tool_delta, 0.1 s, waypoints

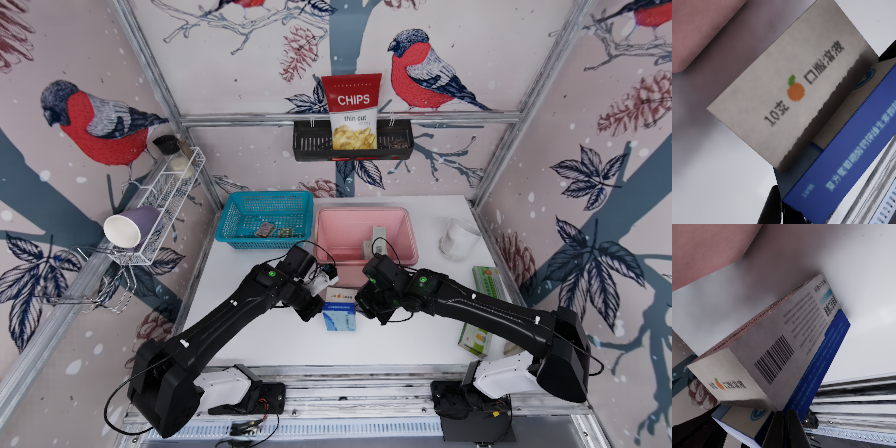R 60 723 313, -51 84 17, 62 50 -61, 0. L -52 736 316, 44 89 8, 60 -22 -77, 0. Camera 886, 0 76 65, 100 0 0

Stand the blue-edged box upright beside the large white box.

R493497508504495497500 L509499505497505503500
